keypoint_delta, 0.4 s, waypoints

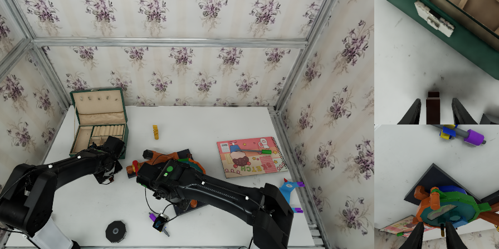R -15 731 298, 11 96 27, -87 -4 50, 28. L -322 839 445, -27 91 32, 76 0 65, 40. Camera 867, 1 76 65, 100 -2 0

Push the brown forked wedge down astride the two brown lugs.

R500500500504500498496500502 L495512499506501502498501497
